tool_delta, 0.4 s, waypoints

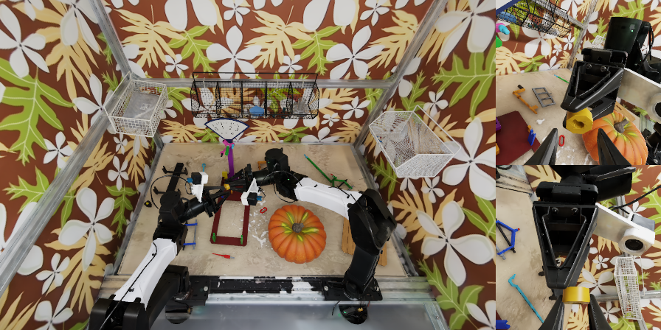R -65 613 406, -98 16 -11, -19 -94 30, 22. L -82 625 382, 83 4 55, 52 -39 -76, 38. Camera 881, 0 78 63, 100 0 0

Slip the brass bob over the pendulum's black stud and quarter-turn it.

R500500500500500500478 L513502502500503504501
